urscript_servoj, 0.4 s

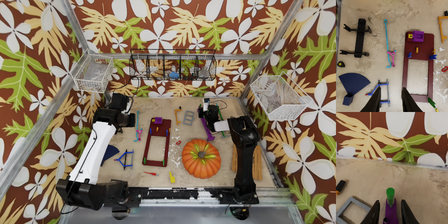R joints 12 127 67 41 2 1, 571 -188 77, 92 17 -35, 17 -98 -1, 30. L joints -8 74 82 -66 -4 -7, 309 273 270, 51 0 -86, 0 -100 0, 30. Camera -118 66 881, 63 0 -78, 0 -100 0
servoj([0.2130, 2.2180, 1.1721, 0.7089, 0.0337, 0.0165]) # right
rq_move(172) # right
servoj([-0.1399, 1.2921, 1.4228, -1.1469, -0.0688, -0.1272]) # left
rq_move(172) # left

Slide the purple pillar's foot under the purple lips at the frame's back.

servoj([0.2116, 2.2669, 1.2412, 0.6696, 0.0344, 0.0133]) # right
